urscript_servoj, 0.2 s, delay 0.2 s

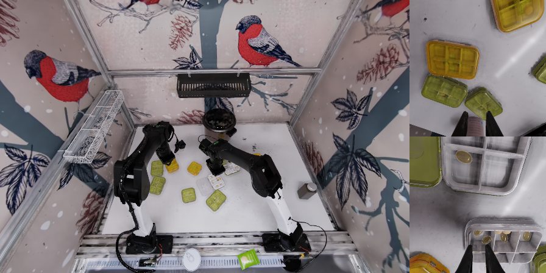R joints 42 132 112 -70 1 104, 333 -2 37, 0 0 -100, -88 -47 0, 13. L joints -8 109 95 -77 1 46, 354 251 123, -1 0 -100, -81 -59 1, 18. Camera -118 50 887, 65 0 -76, -1 -100 -1
servoj([0.7415, 2.3084, 1.9467, -1.2163, 0.0092, 1.8165]) # right
rq_move(220) # right
servoj([-0.1400, 1.9048, 1.6630, -1.3466, 0.0215, 0.8100]) # left
rq_move(204) # left

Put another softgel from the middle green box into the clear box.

servoj([0.6986, 2.1566, 1.8230, -1.2199, 0.0127, 1.2473]) # right
rq_move(183) # right
rq_move(203) # left
